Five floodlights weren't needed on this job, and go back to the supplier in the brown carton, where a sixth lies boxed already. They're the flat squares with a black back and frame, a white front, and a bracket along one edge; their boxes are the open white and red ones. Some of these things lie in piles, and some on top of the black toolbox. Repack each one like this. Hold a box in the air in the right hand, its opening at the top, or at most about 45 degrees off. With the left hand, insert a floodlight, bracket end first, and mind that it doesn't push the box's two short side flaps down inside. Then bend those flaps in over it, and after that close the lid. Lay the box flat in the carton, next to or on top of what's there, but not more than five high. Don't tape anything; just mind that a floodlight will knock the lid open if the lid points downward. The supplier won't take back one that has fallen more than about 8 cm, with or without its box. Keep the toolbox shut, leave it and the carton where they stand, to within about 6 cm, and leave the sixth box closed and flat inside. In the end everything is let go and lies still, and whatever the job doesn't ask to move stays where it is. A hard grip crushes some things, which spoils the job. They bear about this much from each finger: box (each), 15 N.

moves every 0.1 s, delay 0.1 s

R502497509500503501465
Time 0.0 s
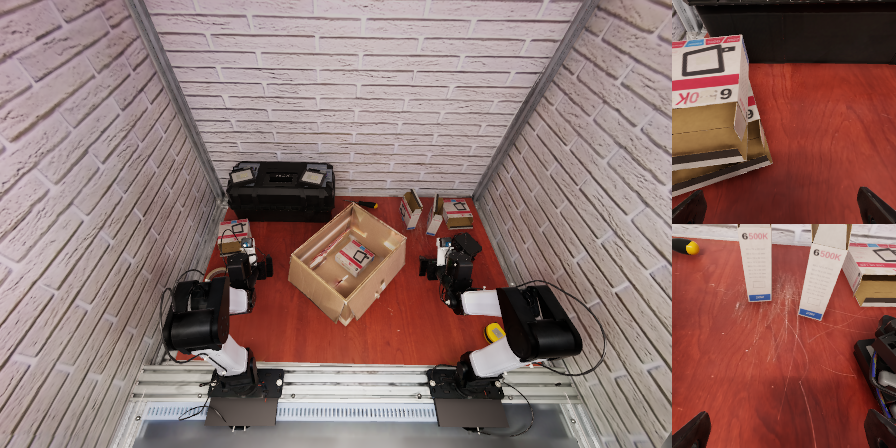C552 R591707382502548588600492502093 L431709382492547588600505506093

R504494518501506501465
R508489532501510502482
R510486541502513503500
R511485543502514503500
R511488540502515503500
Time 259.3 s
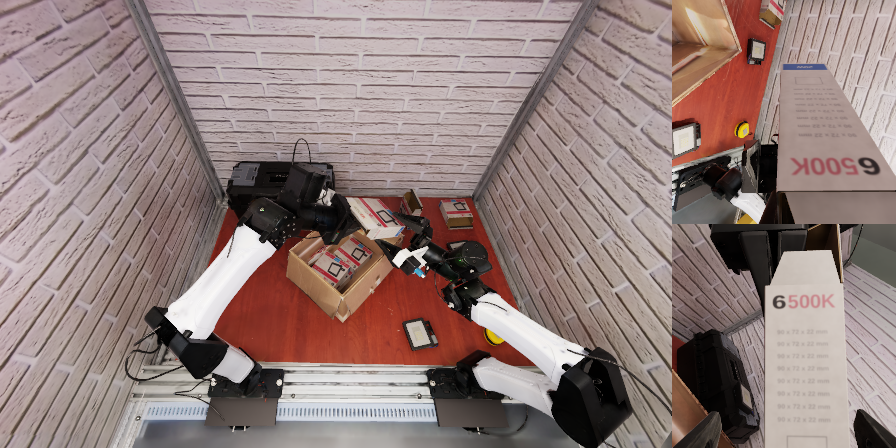C552 R531631357416476549541413528080 L519626354582549529543413525003

R495487504504501502500
R495486503504501502500
R494487504503501502500
R492486505503500502500
R492487505503500502500
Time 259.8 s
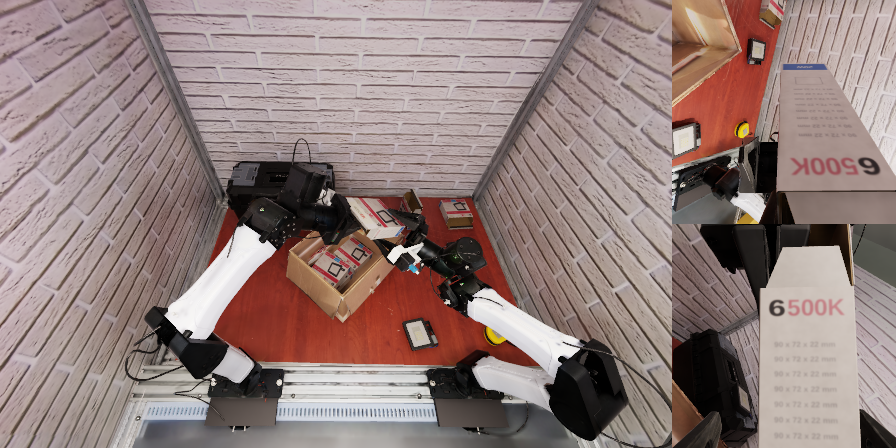C552 R529629358416476549541413527080 L519626354582549529543413525003

R495489504503500502500
R497490502503500502500
R499489500503500502468
R499488500504500502468
R499488500504500502483
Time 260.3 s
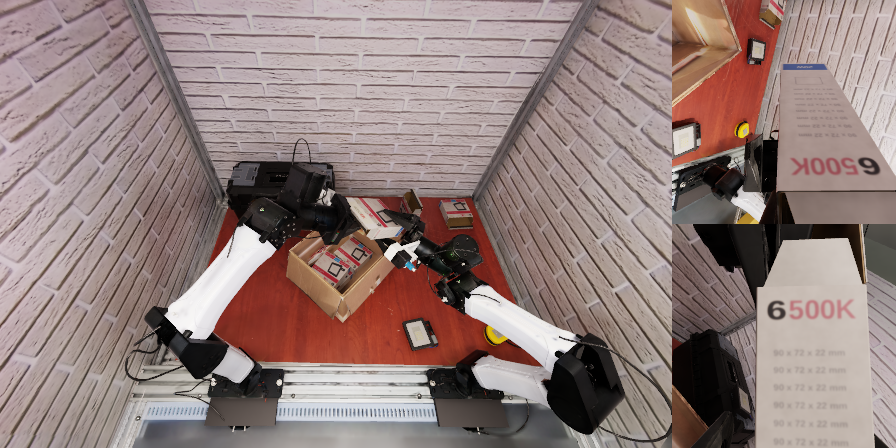C552 R528629359417475549542413527049 L519626354582549529543413525003

R498491499503500501500
R499495499
R500498500
hold
hold
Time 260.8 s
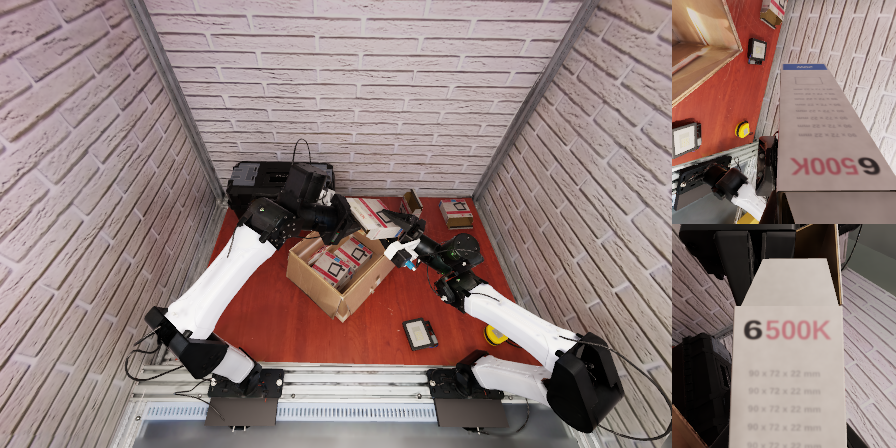C552 R528627359417473548542413524048 L519626354582549529543413525003

hold
hold
R500500501500500500487
R500500500500500500487
R500500500500500500493
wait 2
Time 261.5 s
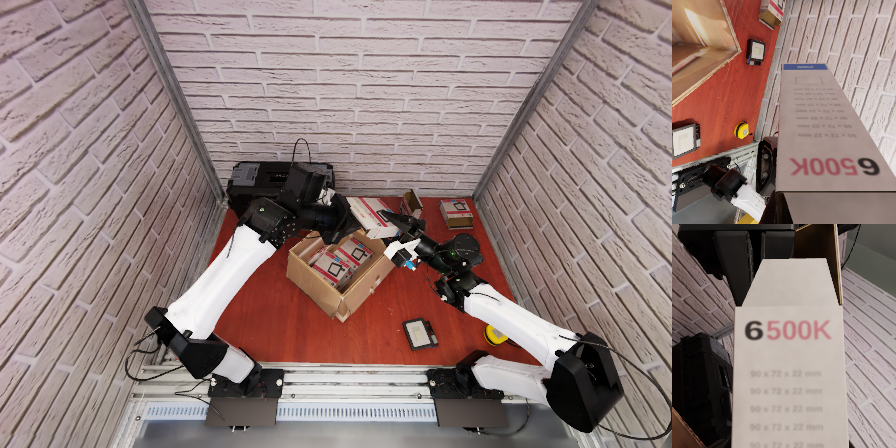C552 R528626359417473549543413524037 L519626354582549530543413525003

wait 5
L500501500500500500540
L500501500500500500540
L500501499500500500526
L500501500500500500505
hold
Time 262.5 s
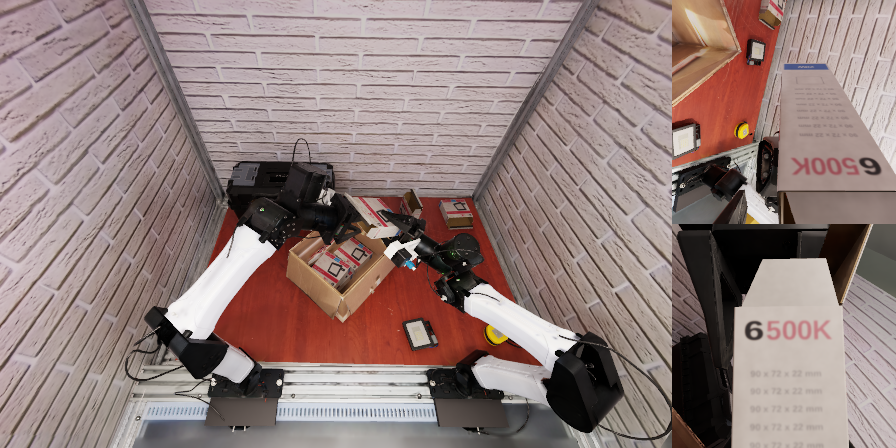C552 R528626359417473549543413524037 L519626354582549530543413525045

hold
hold
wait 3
L489495496
L478488492
L469482486
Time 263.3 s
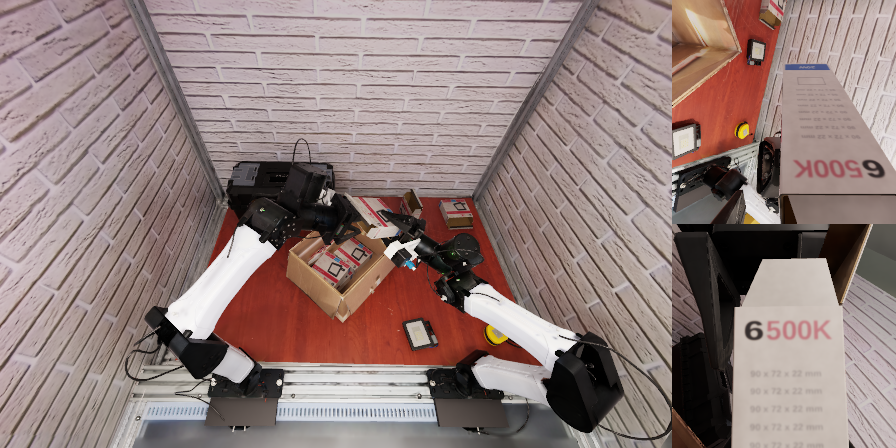C552 R528627359417473548542413524037 L518626355582549530543413525045

L463477482
L463474478
L464476477
R506504500495499502500 L465480476497503501500
R511508501490498503500 L465483476496503502500
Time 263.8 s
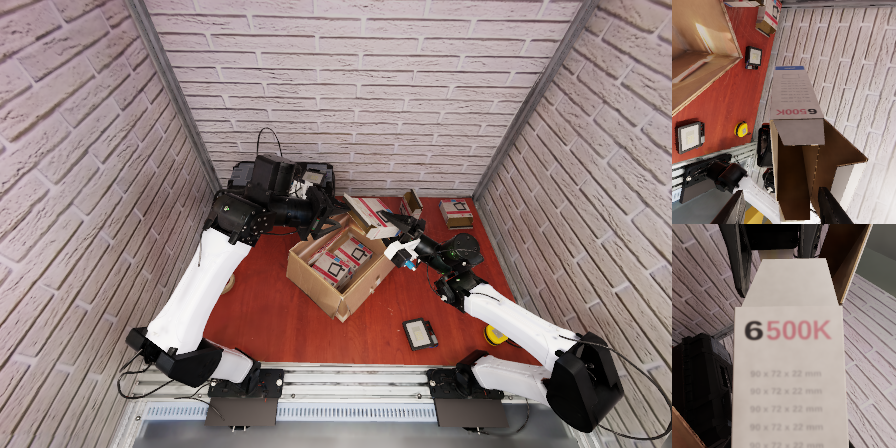C552 R528627359416473548542413525037 L504616352582547533541412523045

R522517501480496507500 L484500475499506505540
R530526501471494509500 L503517476501510508540
R534532500465493512500 L526543474506516515529
R532533498462491513500 L538556476513519521509
R531533497461491515500 L543560479521520523505
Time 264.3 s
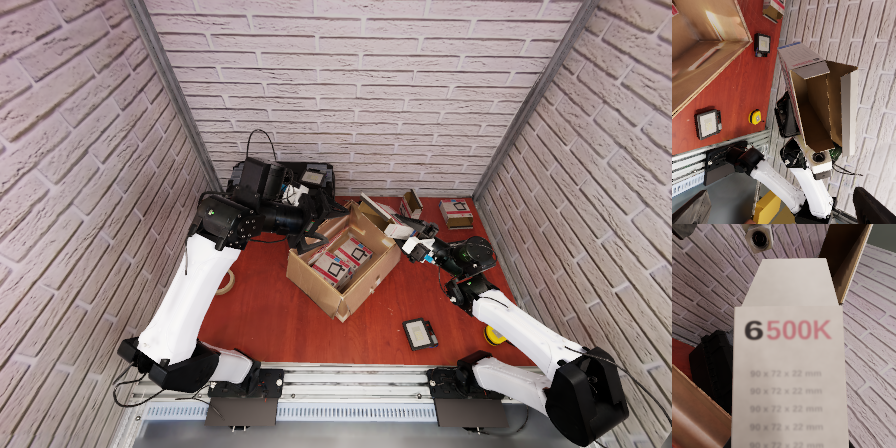C552 R540634361418479553550428548037 L507623341581555522554417512092

R530533496460491516500 L543556485528520521500
R529533496460491517500 L541552490531520519500
R528532496460491517500 L541550492533521517500
R528532496460492518500 L542551494534522516500
R528530495461493518500 L544557496533522516500
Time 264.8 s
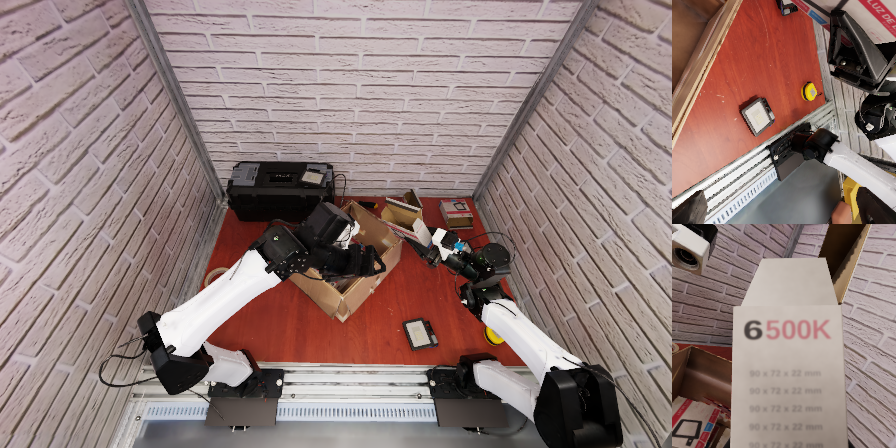C552 R554644362419488558558468575037 L525647330571569514569436467092

R527530494462493519500 L545562497532522517500
R527529494463494520500 L544562497532523516500
R521526494467494518500 L544562496531523515500
R517522495472495516500 L543562495531524514500
R508514494482495511500 L543563495530524513500
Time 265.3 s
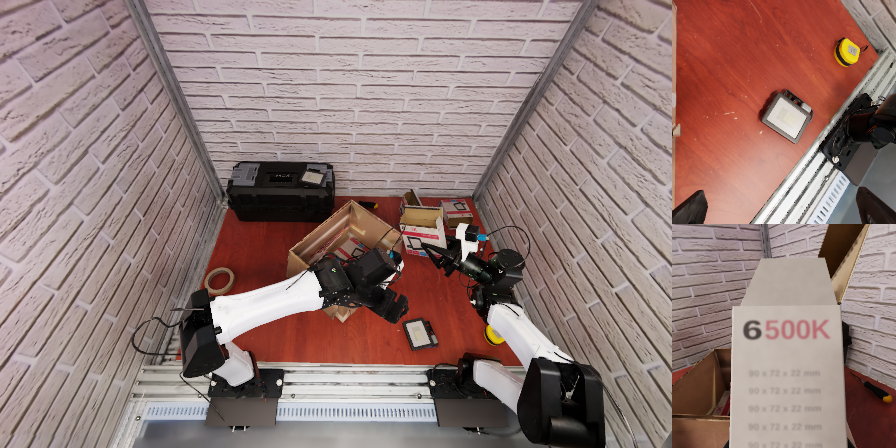C552 R565654361420495559558514580037 L542675323560578516560468427092

R503509495490496506500 L543563494530525513500
R499506495495497503500 L543563494530525513500
R499504497497498502500 L543563493530526513500
R500504498 L536554495526523511500
R501504498 L531543498523519509500
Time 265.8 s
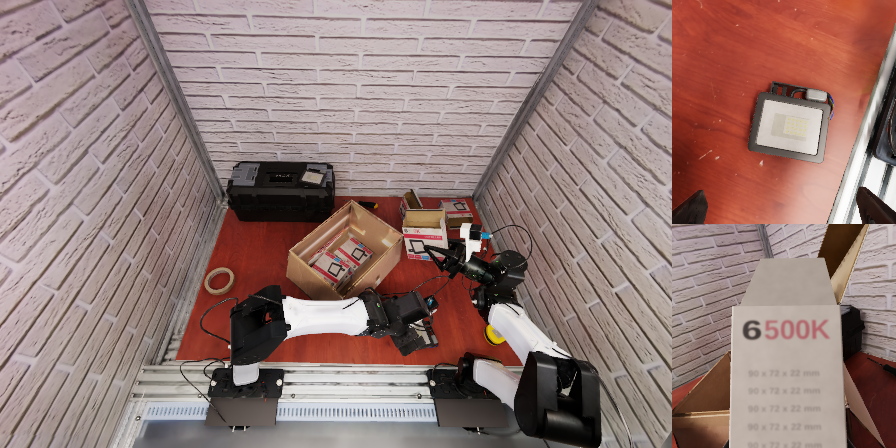C552 R566654360418495557555523580037 L557703316551583520532503405092

R501505499 L521519504516512504500
R501504500 L516501507511506500500
L510493508507502498500
L508493507505500499500
L505496506503499500500
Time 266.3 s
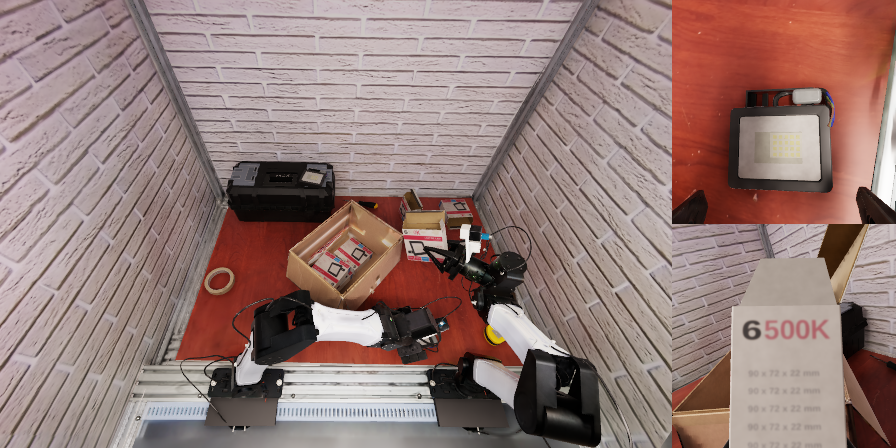C552 R566655360418495557554525580037 L562709316552582524520516403092

L504497505
L501500503
L498505501
L497507500
L497505499
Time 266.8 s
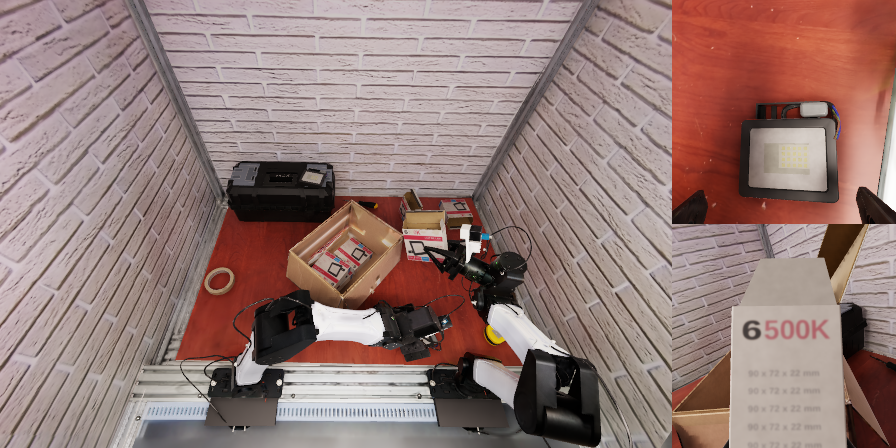C552 R566655360418495557554525580037 L563707317552581527521518404092

L498502499
hold
hold
hold
L500504499
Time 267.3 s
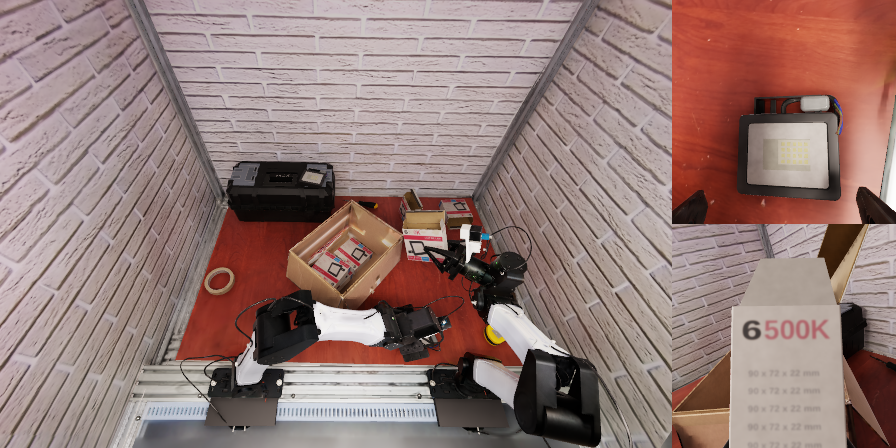C552 R566655360418495557554525580037 L563708317551582526521518404092

L500509499
L500514499
L500519499
L499521499
L498520499
L499517499
L500515499500501499500
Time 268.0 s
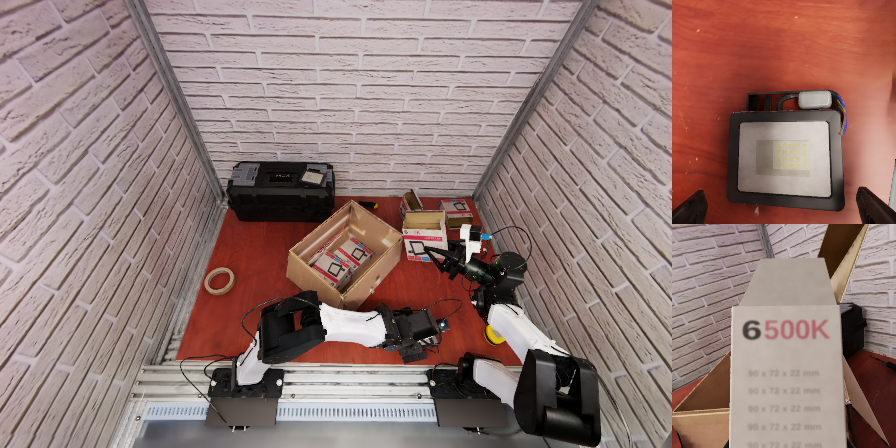C552 R566655360418495557554525580037 L563713317550582526521518404092

L499515499
L498516498
L498514498
L498511498
L499508499
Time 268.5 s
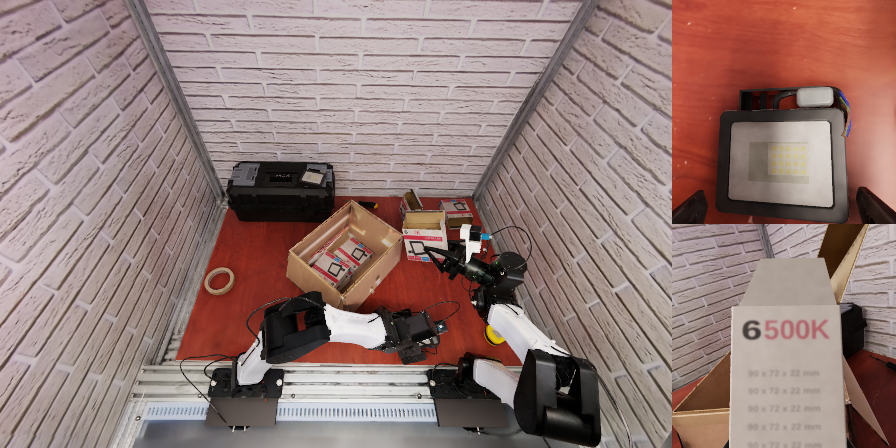C552 R566655360418495557554525580037 L563716317551582526521518404092

L498507499
L497507498
L497507498
L497507498
L499504499
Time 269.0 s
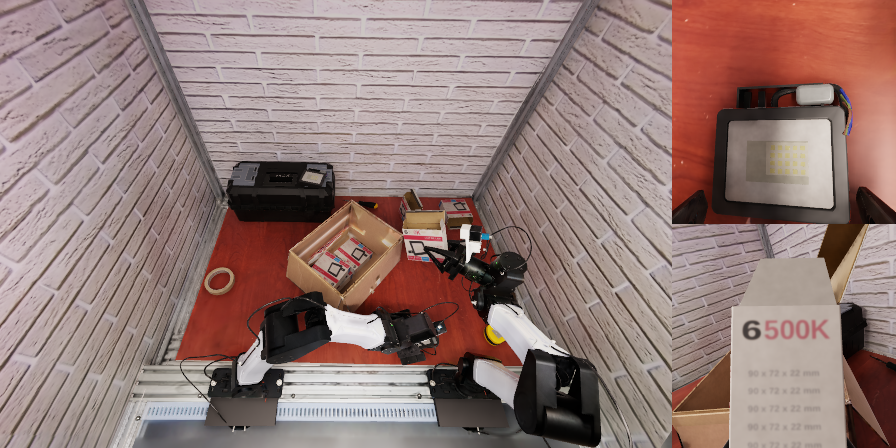C552 R566655360418495557554525580037 L562718317551582526521518404092

hold
hold
L500500502
L499501504
L498501507
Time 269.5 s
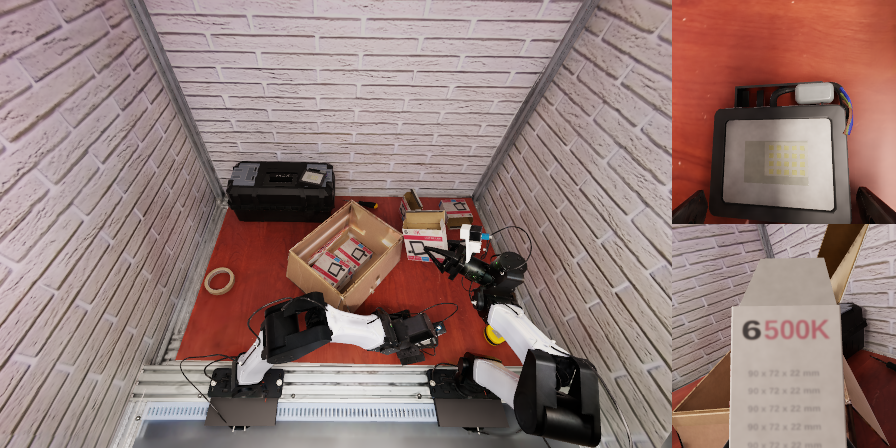C552 R566655360418495557554525580037 L563718317551582526520518404092

L497501508
L498501507
L497501506
L498500504
L499500503
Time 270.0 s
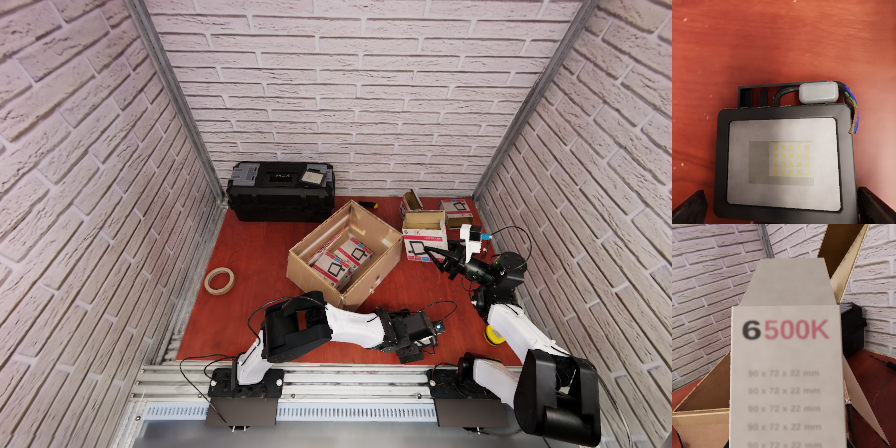C552 R566656360418495557554525580037 L563718318552582526519518404092

L499500503
L499500503
L499500503
L499500503
L499500502
hold
L499502501498500499500
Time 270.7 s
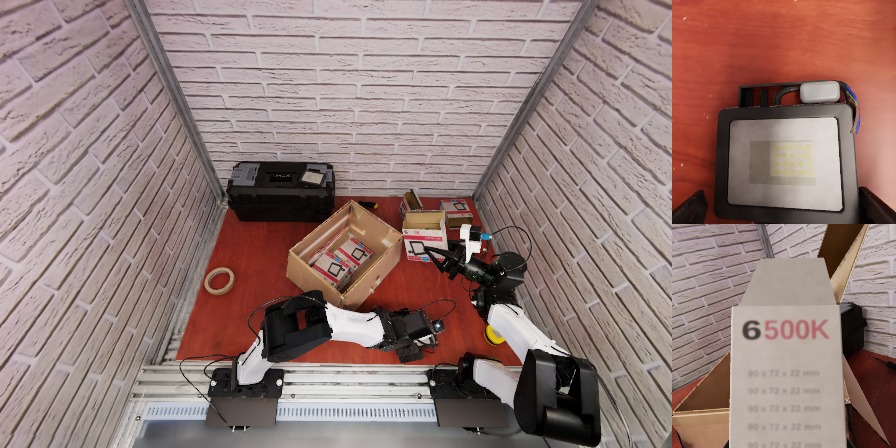C552 R566656360418495557554525580037 L562718318552582525519517403092

L499504502495500499500
L499506502493500498500
L500507501491500498500
L500509500490500498500
L500510498489500498500
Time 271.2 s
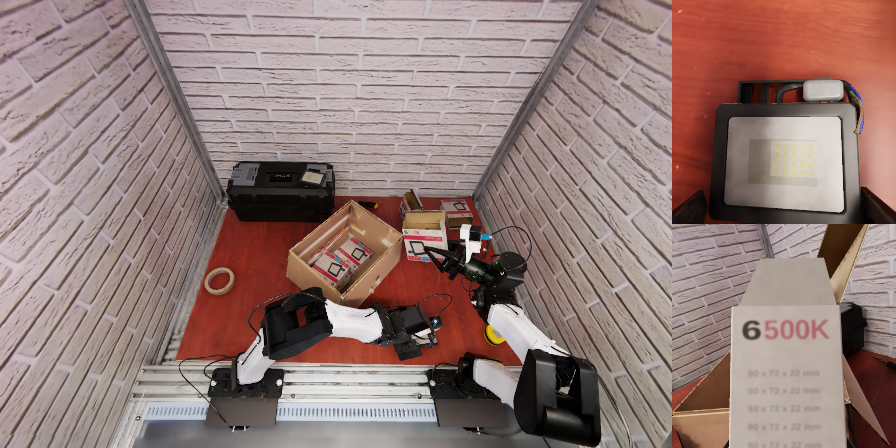C552 R566656360418495557554525580037 L562720320553583519519510402092

L501510497489499497500
L501506497492499498500
L501503496495499498500
L502501496497499499500
L502500496
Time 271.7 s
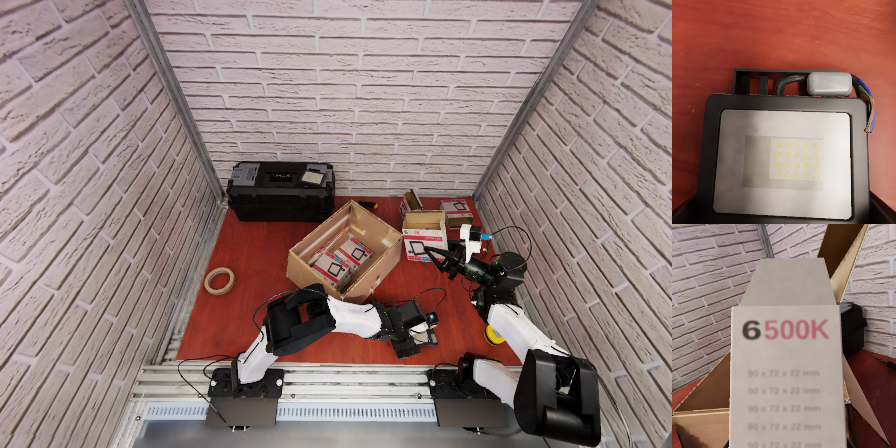C552 R566656360418495557554525580037 L562722320554583513520503402092

L502500497
L502500497
L501500497
L501500497
L501500498
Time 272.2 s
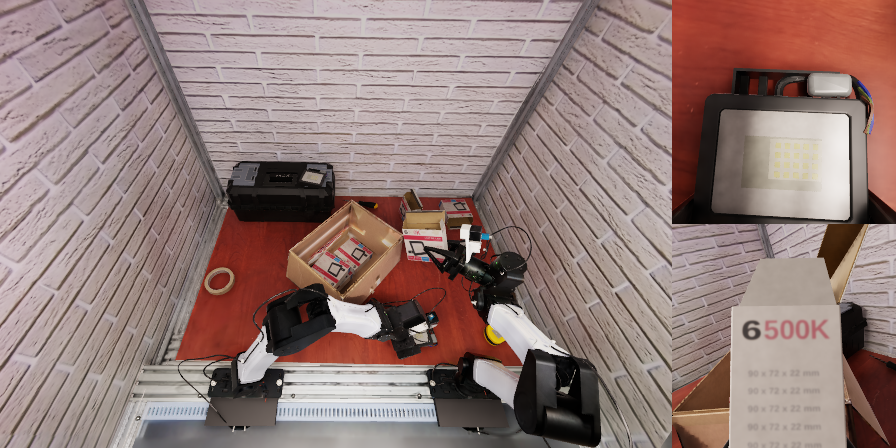C552 R566656360418495557554525580037 L562722320554583513521501402092

hold
L500500499500501499460
L500500499500501500460
L500500499500501500460
L500500499500501500460
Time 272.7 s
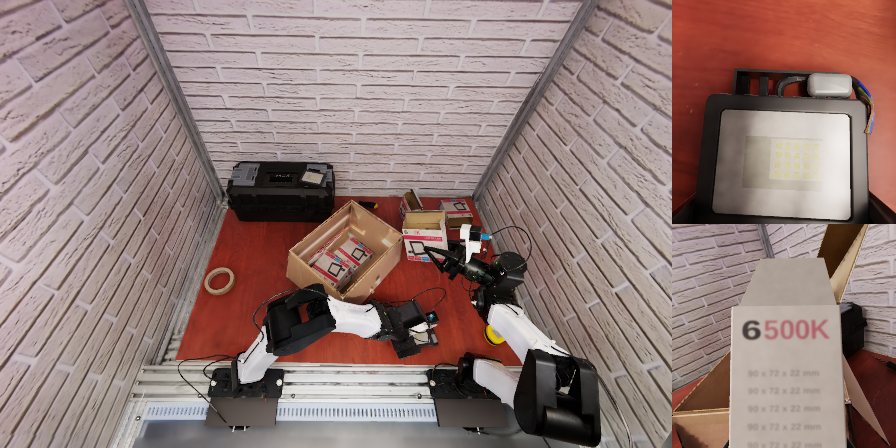C552 R566656360418495557554525580037 L562722320554583513521501402091

L500500500500501500460
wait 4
L500495499
L500489499
L500469495504504500490
L500449491509507501490
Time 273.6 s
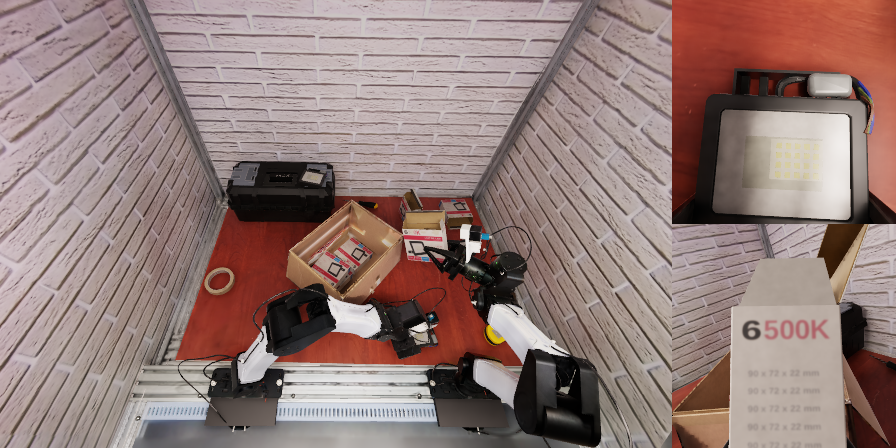C552 R566656360418495557554525580037 L562722319554583512520501402091

L497424485517513501490
L499402481525518499490
L496391481530520497490
L489392484532520497490
L477401488533518500490
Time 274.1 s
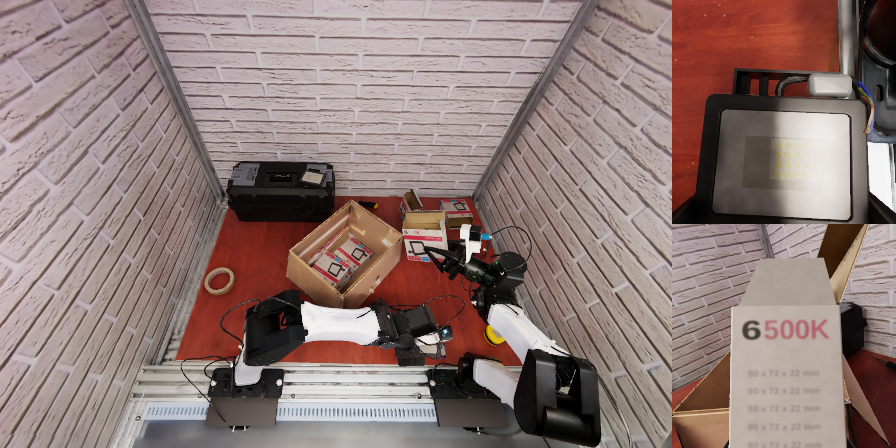C552 R566656360418495557554525580037 L561696308556581516495522403091

L468408489533517502490
L458412495534516504490
L451412499534515505490
R491503491500496499500 L444414510536514507490
R482507483500492499500 L439415517537512510490
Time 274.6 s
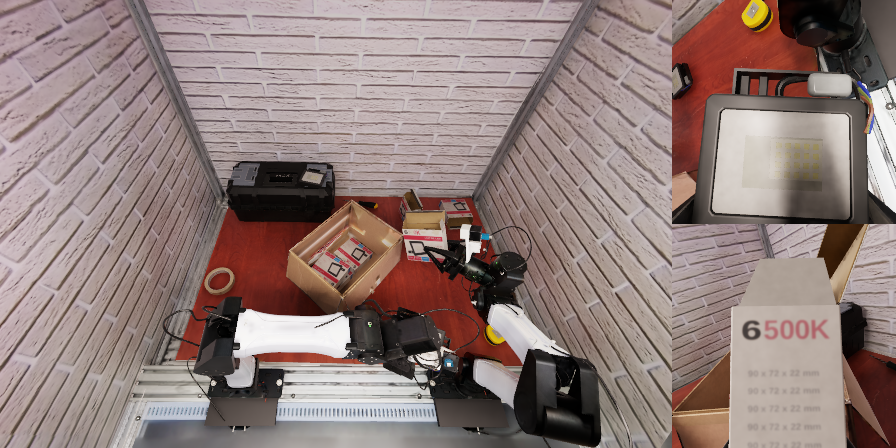C552 R566656360418496557554525580037 L548668301558576528469552421091

R464513465501483498500 L435422528539510514490
R449517450502475498500 L431428535540508517490
R441519442503470498500 L426437543540506522490
R441519440504469498500 L422442548540504525490
R443517441506470498500 L419444548538503528490
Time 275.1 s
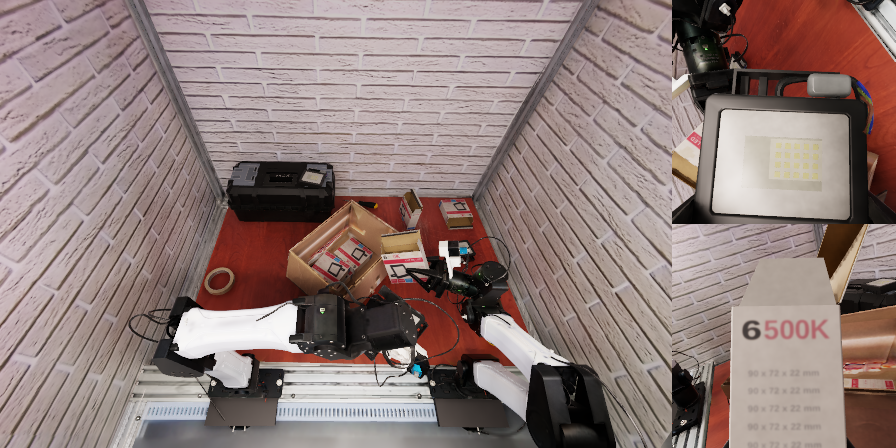C552 R547664342404498529527528592037 L528645310550571549445570454091

R444516442507471498500 L414445548537502530490
R448507452507476499500 L421451540531501527490
R453499463507481500500 L429457532527500524490
R467487484507491501500 L449469521519499516490
R477476500507498502500 L466478514514498510490
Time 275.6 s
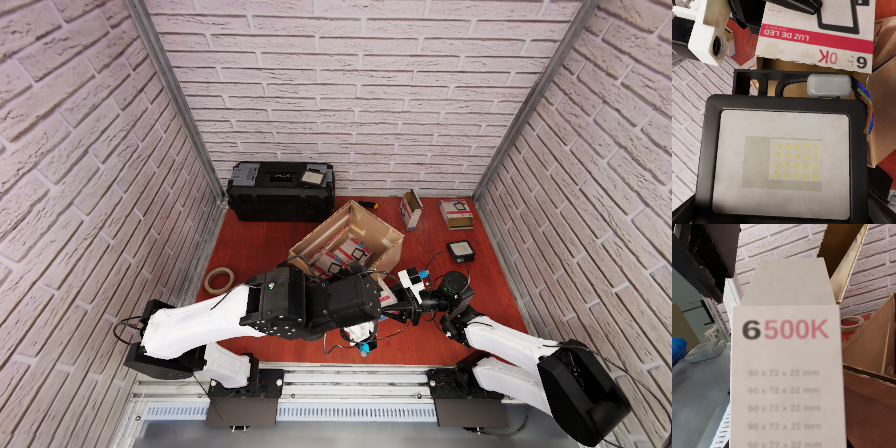C552 R526670319401501490491527596037 L506632322532566568423560479091

R488476509506503503500 L477483510510497504490
R494485508504503502500 L482483509508496500490
R497492504502502501500 L484482509507496498490
R497493502 L484482508507496498490
R497492502503501501500 L486483507506496497490
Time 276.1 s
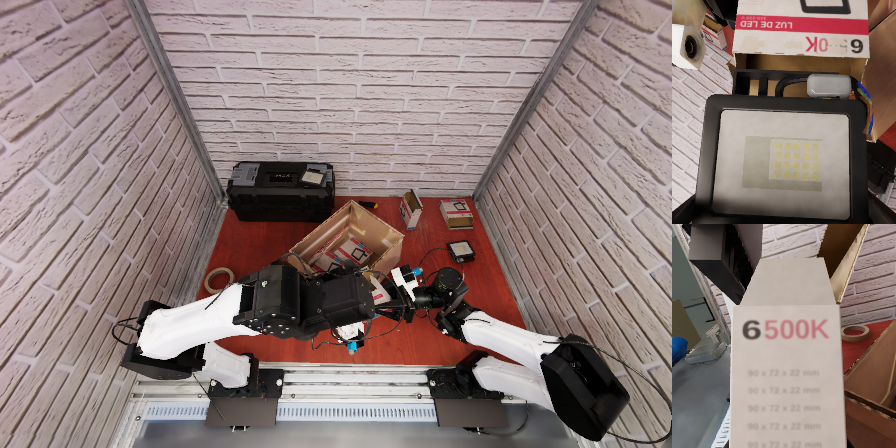C552 R524666322400500492493524597037 L503630323529565570419556482091

R498492502503501501500 L489487506505497498490
R498491502503501501500 L494493504503498499490
R499493501 L499498502
R499496500
L502502500
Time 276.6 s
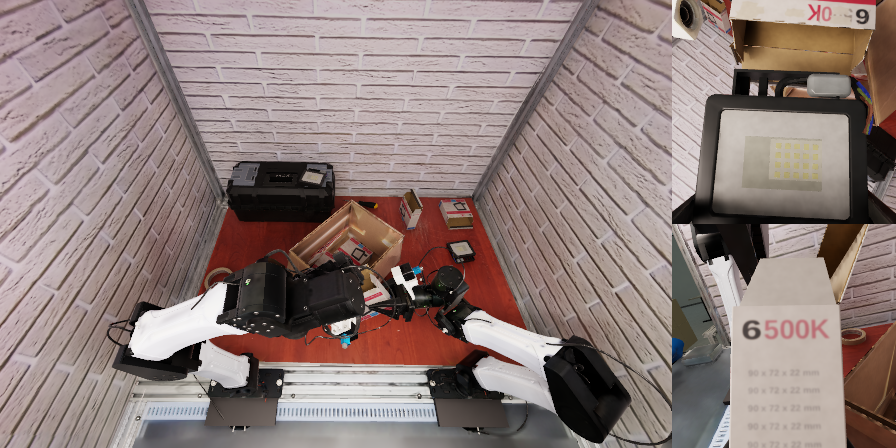C552 R523664322400500493493521598037 L500626324529561574421559483091

L503502500
L503502500
L503502499
L503502499
L502502499
hold
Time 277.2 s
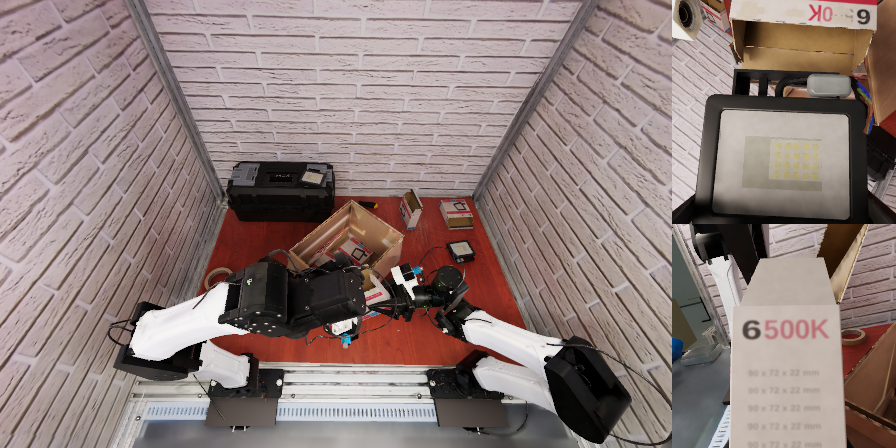C552 R523664322400500493494521598037 L500627325528561574421558482091

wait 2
L500506503498500493490
L499511507497500487490
L499509506497500488490
L503504504498502487490
L510502502499502488490
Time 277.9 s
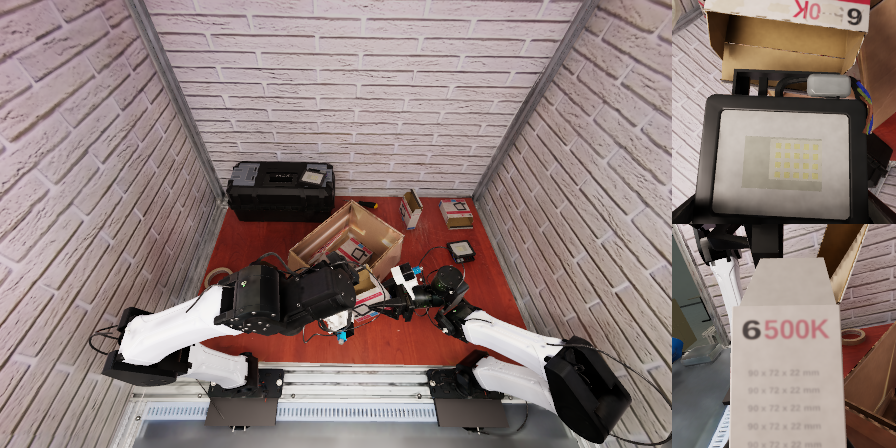C552 R523664322400500493493521598037 L498630327531560574426564480091

L511508503499502491490
L510506502499502492490
L509503503499502493490
L508501504499502494490
L507502504499501495490
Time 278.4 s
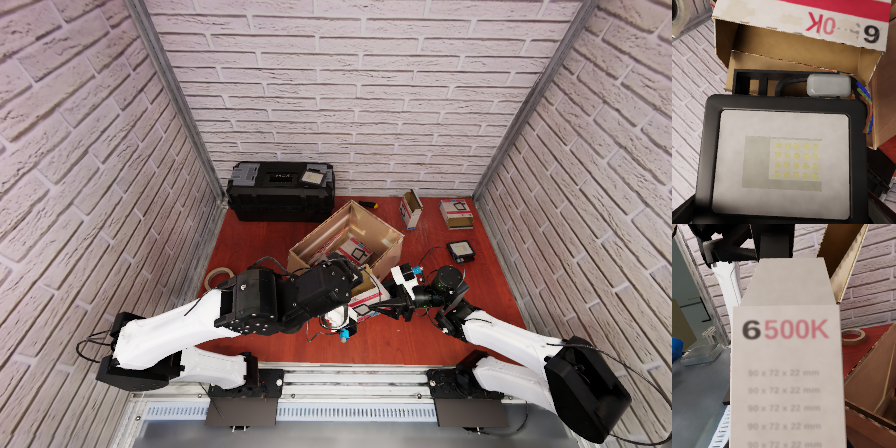C552 R523664322400500493493521598037 L500634329534559573429567479091

L507503503500502495490
L506502501500502496490
L504499500500502496490
L504496499500502496490
L503496499500501496490
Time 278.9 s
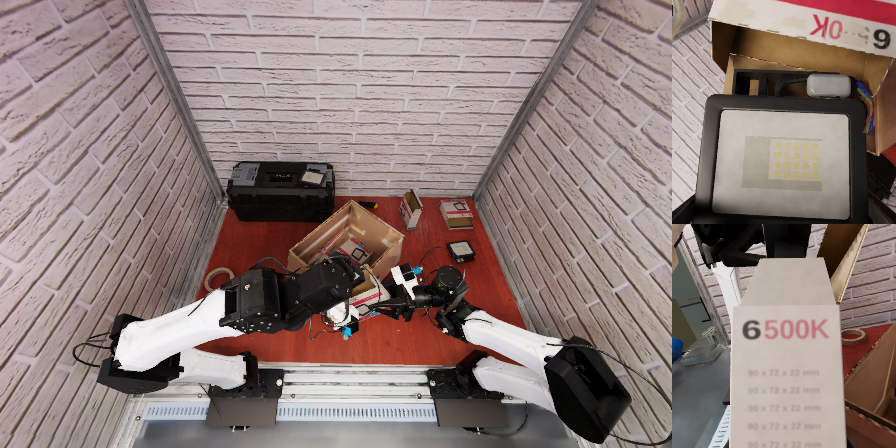C552 R523664322400500493493521598037 L501635330535559573430568479091

L502497499499501496490
L502497499499501496490
L502497499500501497490
L502498499
L502500500
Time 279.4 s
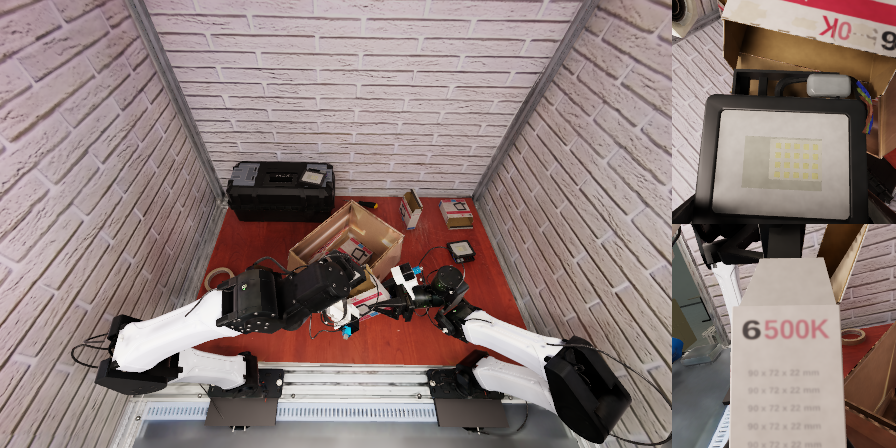C552 R523664322400500493493521598037 L501634329537558573432570479091

L501502500
L501502500
hold
hold
hold
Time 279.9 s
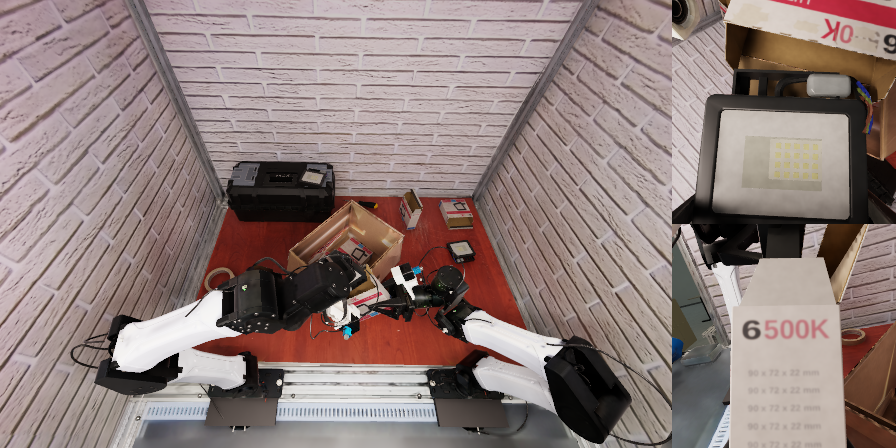C552 R523664322400500493493521598037 L501635329537558573431570480091

L502503499
L504507499
L506510499
L507510500
L502508499
L496506498
L490506498
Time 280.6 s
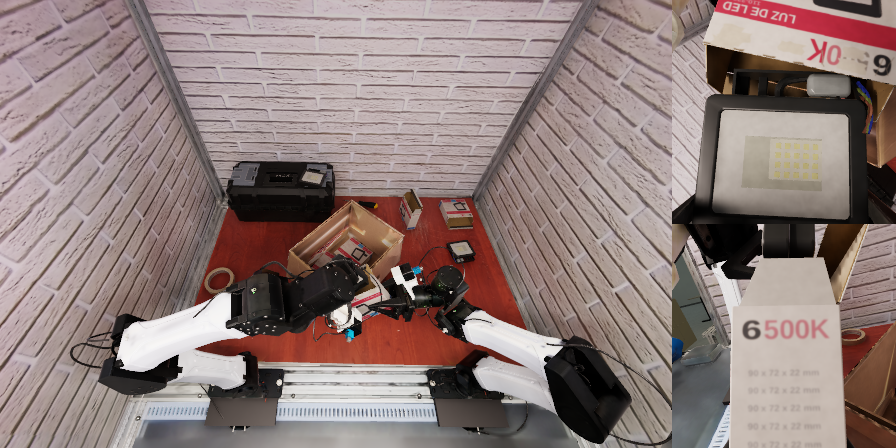C552 R523664322400500493493521598037 L502640329536559572430568480091

L487504497500499497490
L494501498500500501490
L501500500500501506490
L507500501499502511490
L508498501499502513490
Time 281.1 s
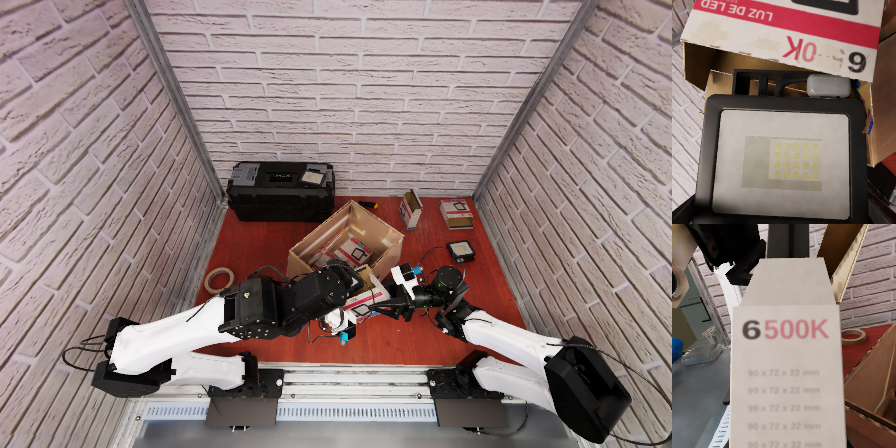C552 R523664322400500493493521598037 L501641329536560572428567480091

L506497500499503514490
L504498499499503515490
L504497499500503512490
L505496499500502509490
L505494500500501507490
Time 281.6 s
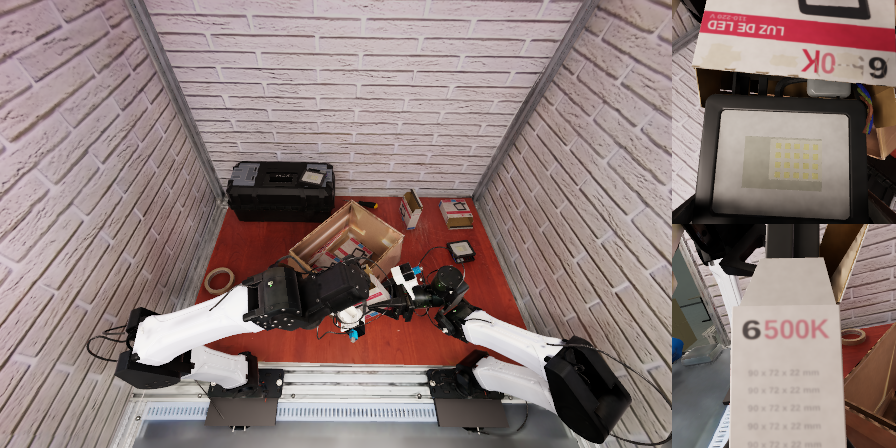C552 R523664322400500493493521598037 L506639330531564570421558482091

L506492501500500505490
L501495500500500504490
L496500498500500503490
L493502498500500503490
L491504497500500503490
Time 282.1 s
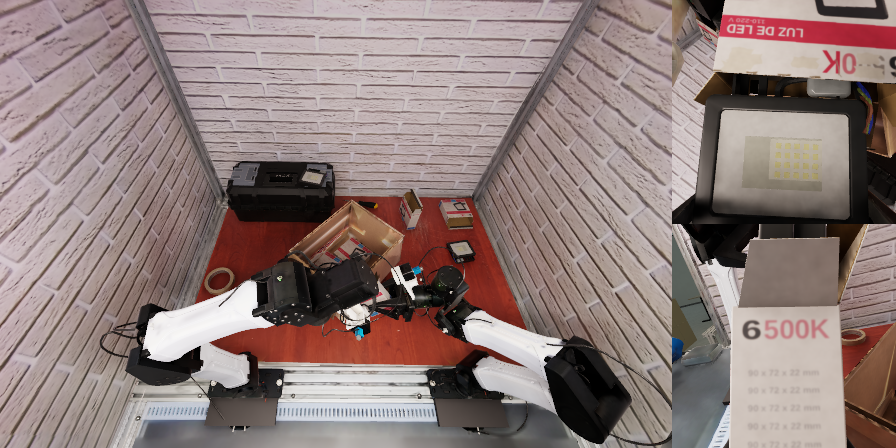C552 R523664322400500493493521598037 L508638330530565570420557482091

L489506497500500503490
L489505497500500503490
L492502498
L495501498
L496502498
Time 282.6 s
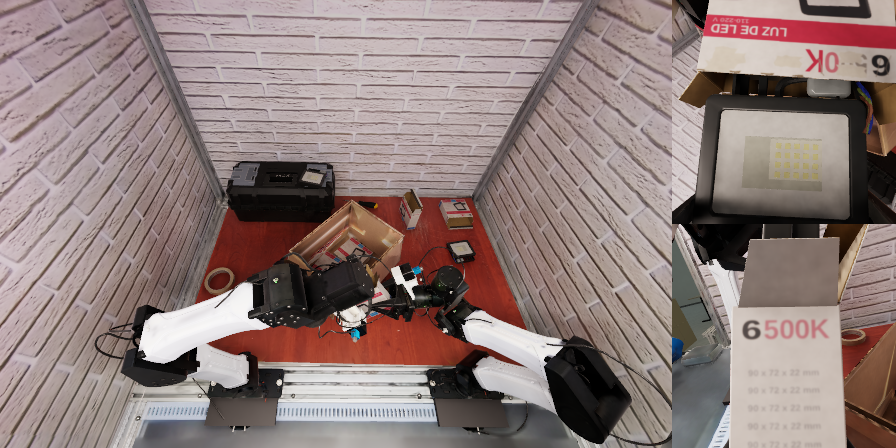C552 R523664322400500493493521598037 L506639330530565570419556482091

L496501498
L496502498
L496501499
L495501500
L496501500
L497500500
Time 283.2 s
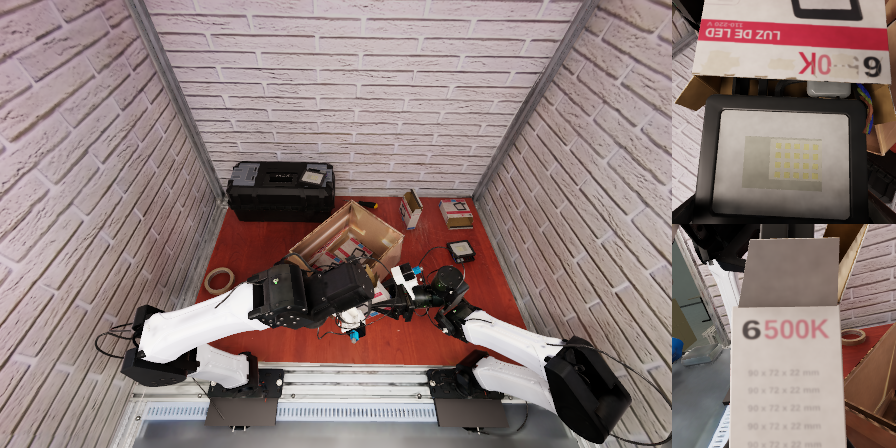C552 R523664322400500493493521598037 L506639329529566570418555482091

L498499501
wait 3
L502502500
L505505500
L507507500
L510508500
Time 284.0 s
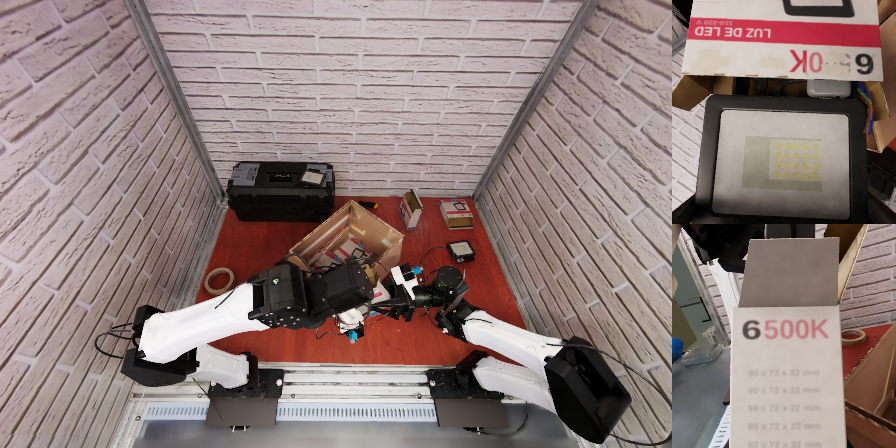C552 R523664322400500493493521598037 L505640329527566570417553482091

L513509500
L516511499
L518514499
L518514499
L517513500
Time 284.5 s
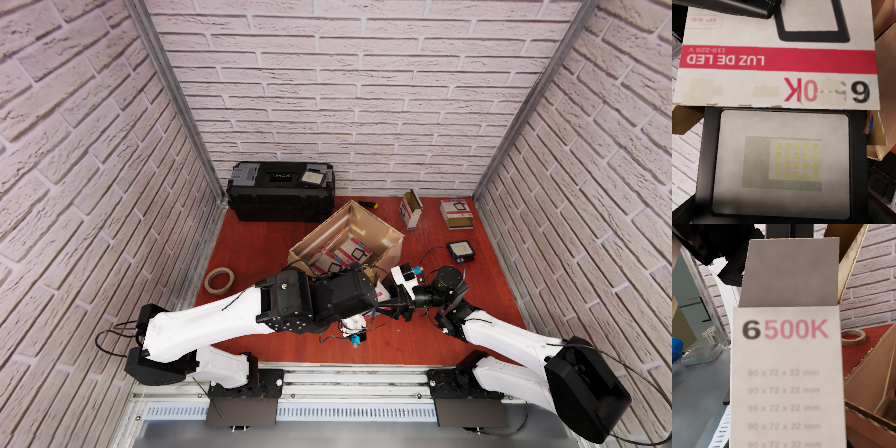C552 R523664322400500493493521598037 L508644328528566570417553483091

L514508500
L512507500
L511508499
L511511499
L512512498
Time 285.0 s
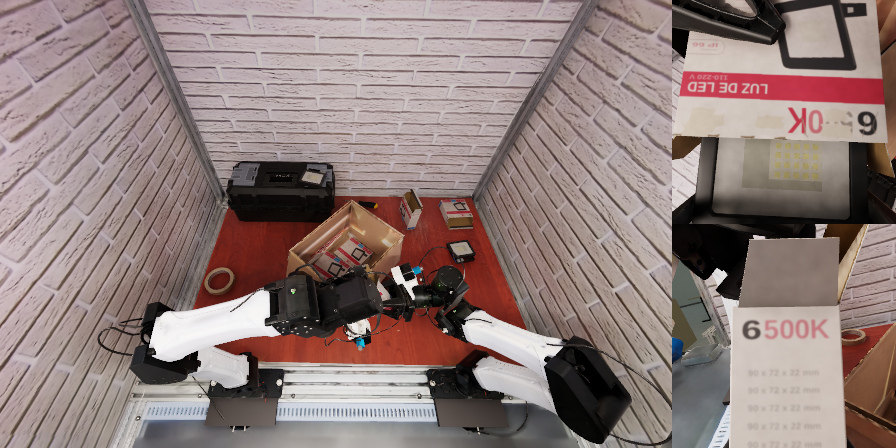C552 R523664322400500493493521598037 L510647328528566570417553483091

L511509499
L510506500
L509504501
L508504501
L507504501
